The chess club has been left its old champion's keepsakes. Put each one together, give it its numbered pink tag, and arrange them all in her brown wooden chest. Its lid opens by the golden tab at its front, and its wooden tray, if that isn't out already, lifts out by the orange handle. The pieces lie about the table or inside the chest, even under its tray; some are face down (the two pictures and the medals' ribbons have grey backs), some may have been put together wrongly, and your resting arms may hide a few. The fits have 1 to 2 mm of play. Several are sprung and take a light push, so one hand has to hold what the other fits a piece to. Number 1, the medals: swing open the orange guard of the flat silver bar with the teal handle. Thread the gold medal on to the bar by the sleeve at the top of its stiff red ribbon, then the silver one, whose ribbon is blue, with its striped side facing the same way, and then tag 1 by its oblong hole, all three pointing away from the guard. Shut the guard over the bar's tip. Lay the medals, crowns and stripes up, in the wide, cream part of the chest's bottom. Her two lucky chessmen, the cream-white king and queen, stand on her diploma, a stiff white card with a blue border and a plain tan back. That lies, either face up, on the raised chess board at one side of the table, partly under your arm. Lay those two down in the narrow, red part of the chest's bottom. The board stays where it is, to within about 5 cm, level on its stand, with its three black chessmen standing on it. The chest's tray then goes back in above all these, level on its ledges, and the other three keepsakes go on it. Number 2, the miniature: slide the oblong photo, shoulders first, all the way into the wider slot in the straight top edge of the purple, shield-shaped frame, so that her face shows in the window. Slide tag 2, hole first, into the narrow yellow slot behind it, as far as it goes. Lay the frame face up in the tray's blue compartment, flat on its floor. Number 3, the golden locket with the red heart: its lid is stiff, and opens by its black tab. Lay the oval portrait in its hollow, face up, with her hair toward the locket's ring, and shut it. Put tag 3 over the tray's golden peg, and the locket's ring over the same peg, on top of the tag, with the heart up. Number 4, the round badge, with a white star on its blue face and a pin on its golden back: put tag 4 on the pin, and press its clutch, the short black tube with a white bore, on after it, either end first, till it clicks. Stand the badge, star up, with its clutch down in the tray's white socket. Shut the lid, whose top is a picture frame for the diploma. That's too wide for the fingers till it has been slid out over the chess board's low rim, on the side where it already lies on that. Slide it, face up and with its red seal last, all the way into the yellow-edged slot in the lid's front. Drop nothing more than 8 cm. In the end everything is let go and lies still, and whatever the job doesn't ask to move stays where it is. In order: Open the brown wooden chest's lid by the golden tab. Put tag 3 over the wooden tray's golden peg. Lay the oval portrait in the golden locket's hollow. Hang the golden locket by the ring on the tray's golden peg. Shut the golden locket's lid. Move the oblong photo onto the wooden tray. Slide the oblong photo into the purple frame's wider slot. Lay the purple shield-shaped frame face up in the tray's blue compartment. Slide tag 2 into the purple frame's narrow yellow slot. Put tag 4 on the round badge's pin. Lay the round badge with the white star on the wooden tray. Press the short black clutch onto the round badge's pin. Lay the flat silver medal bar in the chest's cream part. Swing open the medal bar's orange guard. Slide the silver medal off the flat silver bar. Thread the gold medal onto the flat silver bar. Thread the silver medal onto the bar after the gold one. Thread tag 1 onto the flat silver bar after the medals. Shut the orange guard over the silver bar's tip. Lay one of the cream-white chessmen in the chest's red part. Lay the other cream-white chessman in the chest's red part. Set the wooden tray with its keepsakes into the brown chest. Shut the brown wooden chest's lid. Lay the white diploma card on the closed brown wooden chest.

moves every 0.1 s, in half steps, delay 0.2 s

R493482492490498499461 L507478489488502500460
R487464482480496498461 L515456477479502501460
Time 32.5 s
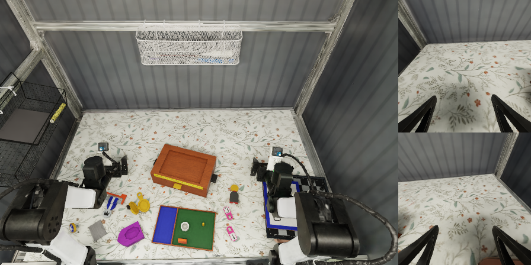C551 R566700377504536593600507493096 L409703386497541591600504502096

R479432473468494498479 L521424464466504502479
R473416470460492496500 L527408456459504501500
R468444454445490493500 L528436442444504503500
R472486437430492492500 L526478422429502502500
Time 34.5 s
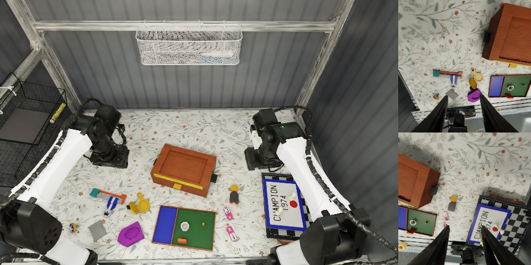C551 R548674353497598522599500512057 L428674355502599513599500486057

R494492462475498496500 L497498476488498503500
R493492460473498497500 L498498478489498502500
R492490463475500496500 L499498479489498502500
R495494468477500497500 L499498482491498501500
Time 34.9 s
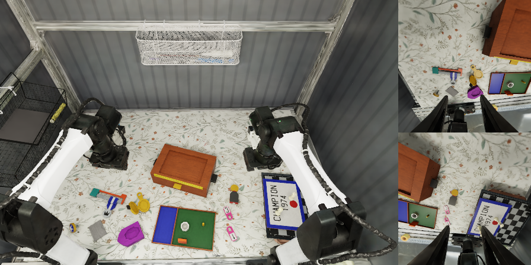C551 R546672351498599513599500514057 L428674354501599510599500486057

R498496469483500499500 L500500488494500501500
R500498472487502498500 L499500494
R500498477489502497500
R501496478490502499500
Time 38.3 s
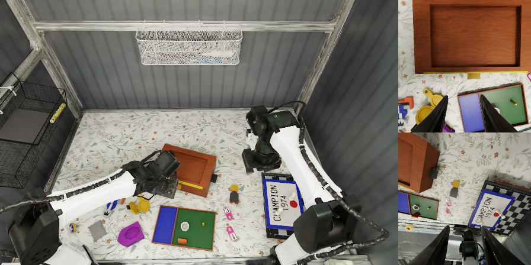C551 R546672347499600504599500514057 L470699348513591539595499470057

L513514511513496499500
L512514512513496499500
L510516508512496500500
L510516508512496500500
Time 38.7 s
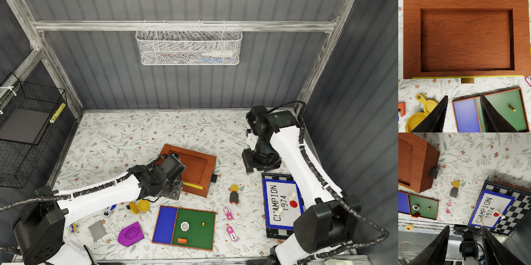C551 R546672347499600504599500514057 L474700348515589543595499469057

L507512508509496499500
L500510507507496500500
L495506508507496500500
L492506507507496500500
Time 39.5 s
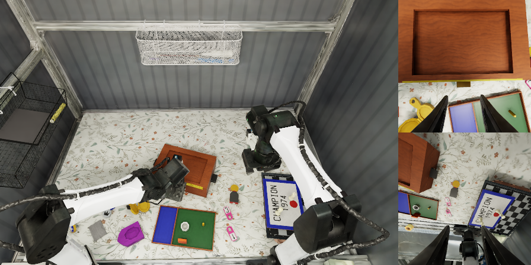C551 R546672347499600504599500514057 L475702349515588545595500470057

hold
hold
hold
hold
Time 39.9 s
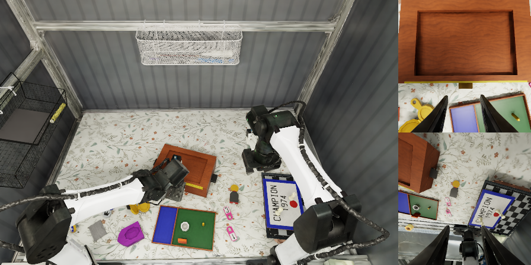C551 R546672347499600504599500514057 L475702350514587547595501470057

hold
L503510505499500498500
L506518510501500497500
L507526512
L510528513501500497500
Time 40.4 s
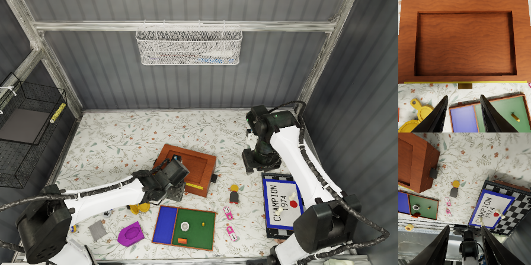C551 R546672347499600504599500514057 L475703350515586548595500470057

L508522509
L508518509
L506518510
L504522511
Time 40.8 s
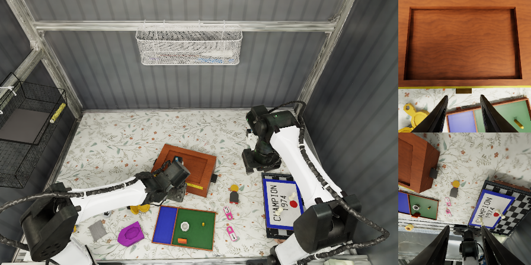C551 R546672347499600504599500514057 L477705351516586549595499470057

L503526512
L502522511
L501516509
L500512507
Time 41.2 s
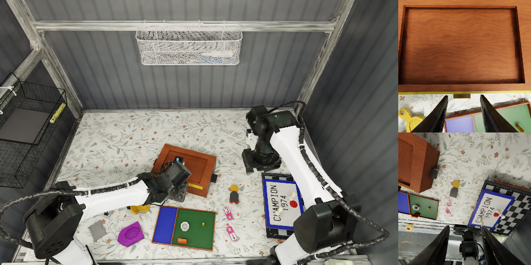C551 R546672347499600504599500514057 L477708352516586549596499470057

L499510505
L498510504
L498508501
L502506499
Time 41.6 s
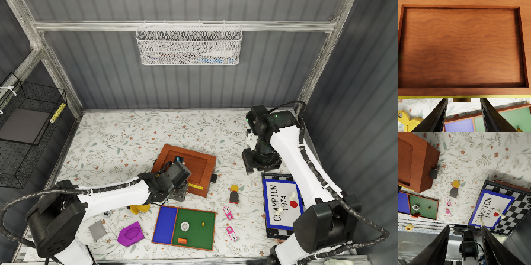C551 R546672347499600504599500514057 L477708353516586549596499471057

hold
hold
hold
hold
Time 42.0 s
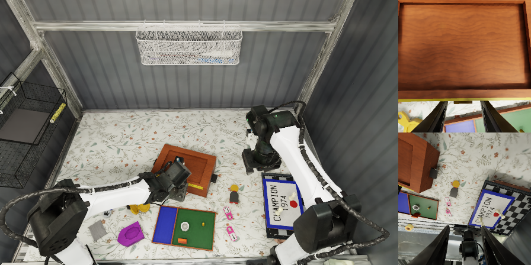C551 R546672347499600504599500514057 L477709352516586548595499470057

L500498500499500498495
L501498502499500498495
L501498502500500500494
L500498500500500500494
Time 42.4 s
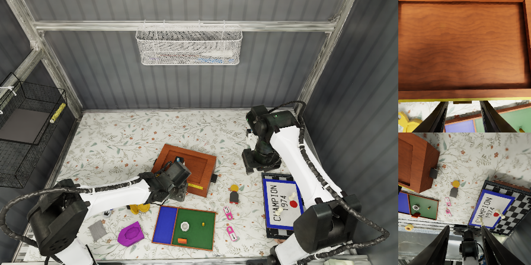C551 R546672347499600504599500514057 L477709352516586548595499470053

L500498500500500500494
L500498500500500500494
L500498500500500500494
L500498500500500500494
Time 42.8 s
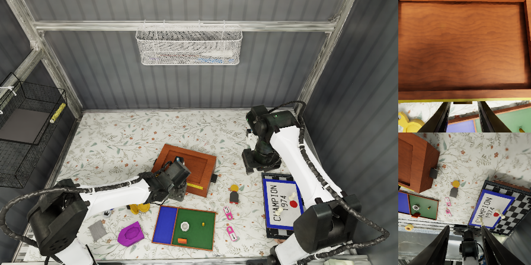C551 R546672347499600504599500514057 L477709352516586548595499470045

L500498500500500500494
L500498500500500500494
L500498500500500500494
L500498500500500500494
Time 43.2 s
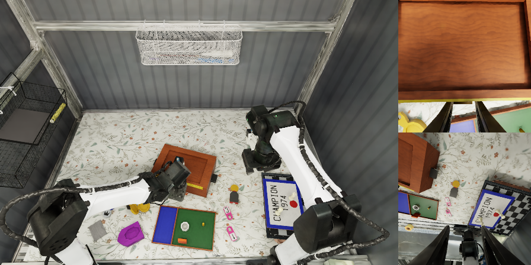C551 R546672347499600504599500514057 L477709352516586548595499470037

L500498500500500500494
L503498501500500500494
L504498500500500500494
L504498500502500499495
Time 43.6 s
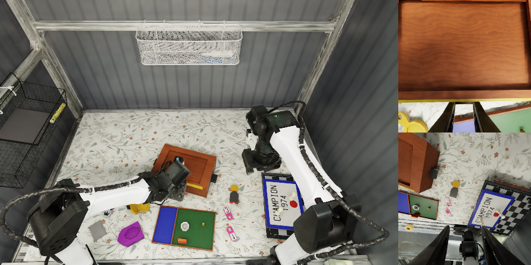C551 R546672347499600504599500514057 L477709353516587548595499470030

L503498501502500499495
L501498502502500499507
hold
hold
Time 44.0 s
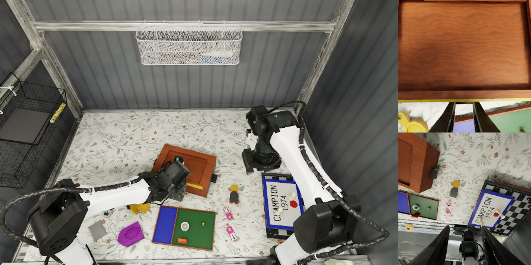C551 R546672347499600504599500514057 L477709353516587548595499470030

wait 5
L501476502
L502454503505500497500
L503424510508498498500
L503394517511498496500
L507372531517498493500
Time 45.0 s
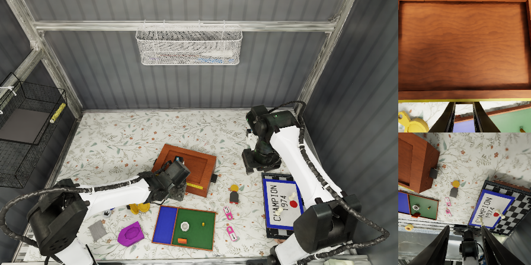C551 R546672347499600504599500514057 L477708353515587547595500470030

L510360541520498491500
L515364554522500489500
L519366563522500489500
L524372576524500490500
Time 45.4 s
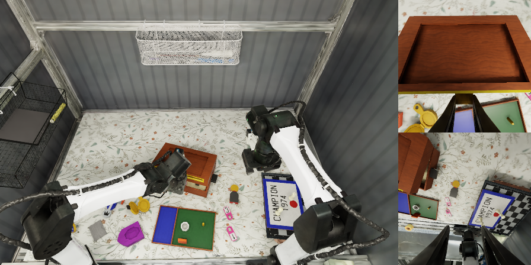C551 R546672347499600504599500514057 L478695355515586549595500470030

L528380586526500489500
L528404590522500494500
L528422590520502495500
L530430598520502495500
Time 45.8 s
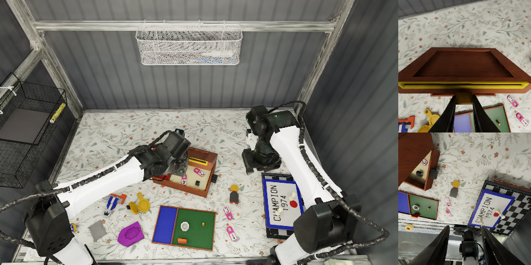C551 R546672347499600504599500514057 L481679366518581556596498471030

L532438602521502492500
L526454582518500494500
L526468582517500493500
L527474589515500494500
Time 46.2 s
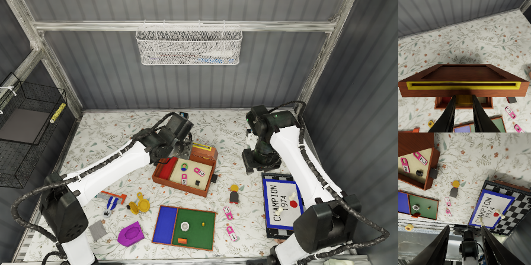C551 R546672347499600504599500514057 L485671378520577561595499470030

L525478581515500494500
L526486587515500494500
L527496589513500495500
L525498581513500495500
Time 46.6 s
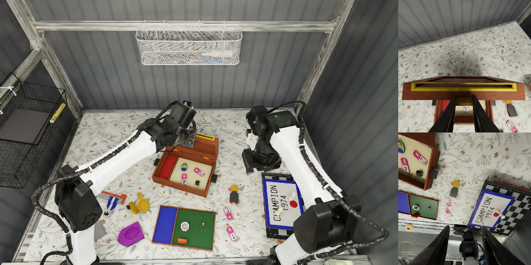C551 R546672347499600504599500514057 L488668388521574564595499470030

L524508583513500495500
L523516577511502496500
L520516569509502495500
L519522568509500495500
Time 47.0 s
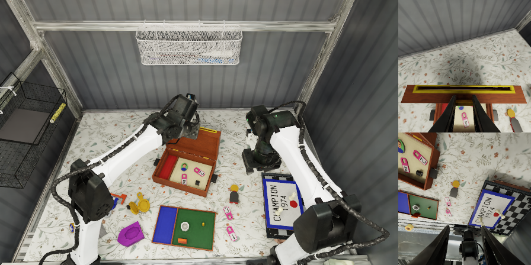C551 R546672347499600504599500514057 L492668399521570568595500470030

L515524556507500496500
L514526555507500496500
L511524547504500495500
L509524539
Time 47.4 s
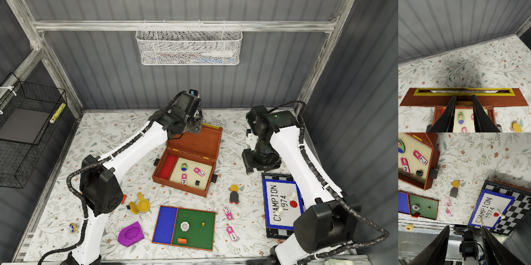C551 R546672347499600504599500514057 L494670406523567571595500470030

L507524535502500496500
L507524531
L507524531
L508526533
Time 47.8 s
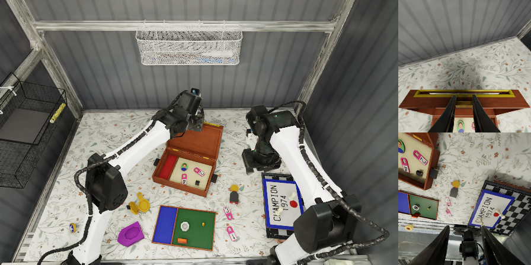C551 R546672347499600504599500514057 L496671410523565572595500470030

L508528533
L505526527500500496500
L502522520
L500518516
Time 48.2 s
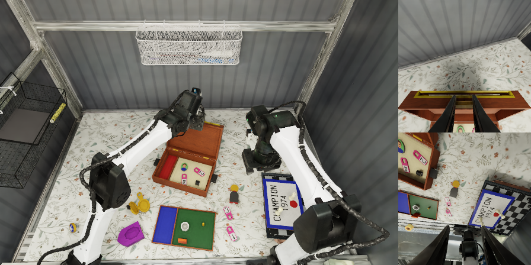C551 R546672347499600504599500514057 L496673413523565573595500470030

L500518516
L500518516
L499518514
L500516512
L498514508
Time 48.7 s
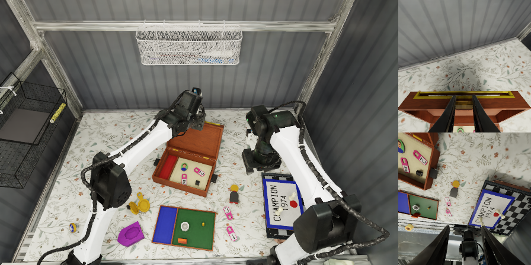C551 R546672347499600504599500514057 L497673414524564573595500469030

L498512504
L496510500
L495508499
L495508496
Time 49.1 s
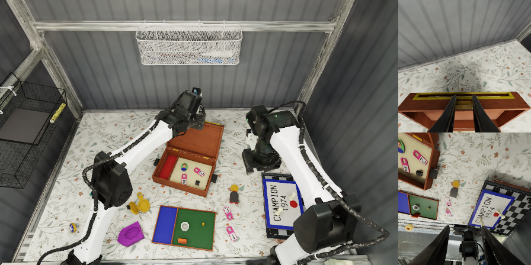C551 R546672347499600504599500514057 L497674415525563573595499469030

L495508496
L495506496
L495506496
L495506496
L495506496
L495506496
L495506496
L495506496
L495506496
L495506496
L496506498
L496506498
L496506498
L496506498
R500500500500500500484 L496506498499498503524
R500500500500500500484 L496506498499498503524
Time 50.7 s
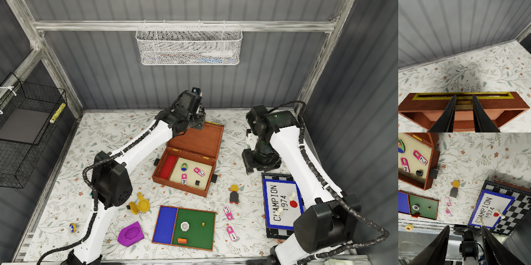C551 R546672347499600504599500514057 L497674415525563573595498469030

R500500500500500500491 L503496501504502502515
L507494500506504503500
L507494500505506504500
L507494500505506504500
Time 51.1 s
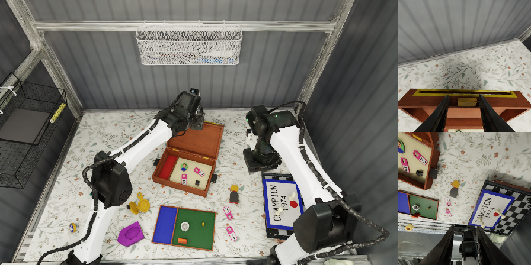C551 R546672347499600504599500514041 L496676415523565572596496472053

R489520493503498501500 L504484491505504504500
R476542484505494501500 L501474483505504501500
R465564476509492504500 L497464472
R460562480516492504500 L493454460
R463548492522496506500 L489448458
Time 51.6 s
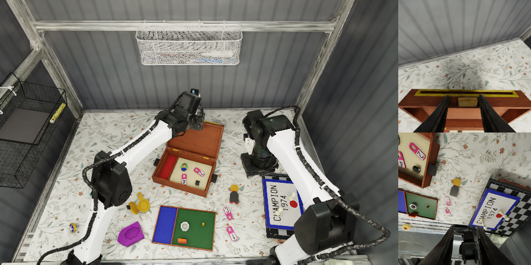C551 R543679343500600500598500519041 L495676415523564573596498471053

R460550498523496507500 L493458446500512500500
R459556501523496507500 L501456439502522499500
R462554499521496508500 L507444440507528496500
R458554499521496508500 L515434442511536491500
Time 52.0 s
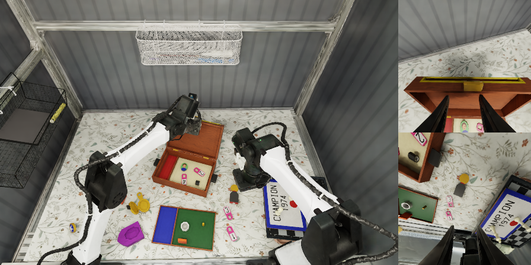C551 R537690338499600504597500525041 L490682407519572567595503470053

R456554500524496509500 L521436441513542490500
R457550502522496510500 L525440448514540489500
R457552502522498510500 L530444452514542489500
R454554504524498509500 L531448454514544489500
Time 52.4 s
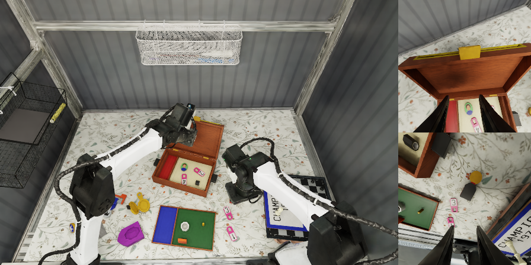C551 R532701333498600508595499531041 L487685396524577559590506457053

R455550503522498510500 L530450457513544487500
R467528510519500509500 L526454454512548488500
R478504522517504509500 L524458451513552490500
R486492524514506508500 L522466450511558491500
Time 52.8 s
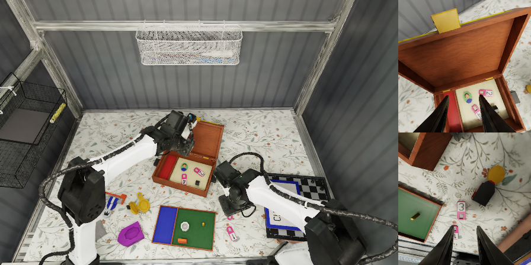C551 R527710330496599513594499535041 L487689388531580551581506442053

R491494517510506506500 L522470455509560492500
R494494513508504505500 L518472468509560492500
R494494510508504505500 L516476472508560493500
R497496506505502504500 L512484474504562495500
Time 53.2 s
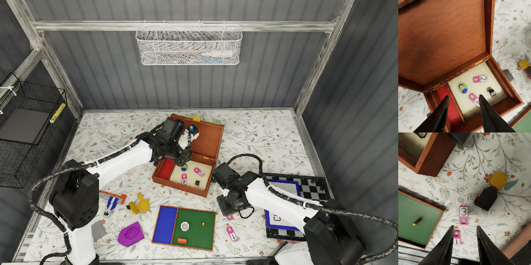C551 R526710332495598517594499534041 L486694379539583539564506424053

R499496505 L512490477502562496500
L510502485500562500500
L511512496498562501500
L513514506497564499500
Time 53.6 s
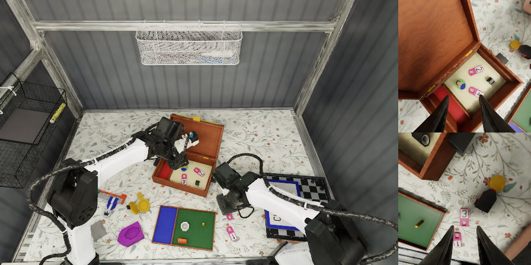C551 R525710333493598519594500533041 L483697376544586526543505410053

L513512511497564499500
L513506513496560498500
L512502512498554497500
L512498505497548495500
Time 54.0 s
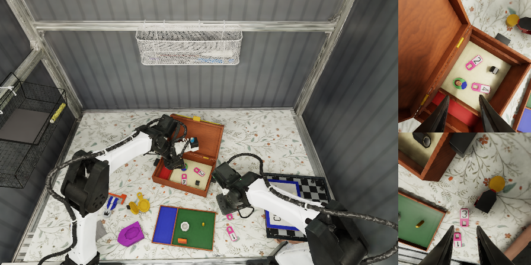C551 R525710333493598519594500533041 L481705379542590510518502402053

L511494503497540495500
L514488504498534492500
L514486504498530492500
L514486504498526492500
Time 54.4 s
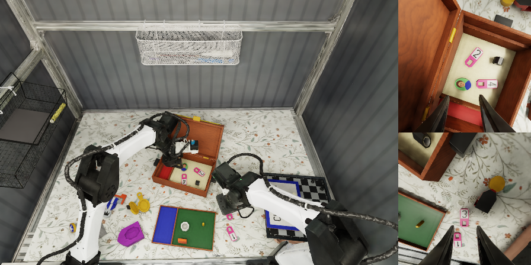C551 R525710333493598519594500533041 L480709381539592500500500400053

L514488504498524492500
L514488504497522490500
L515486502498518489500
L516480500500512488500
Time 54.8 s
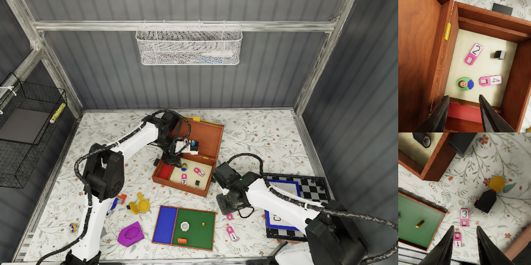C551 R525710333493598519594500533041 L479711382537593495490499400053

L519476496499508487500
L521474499501506486500
L522474501501506486500
L522474501501504486500
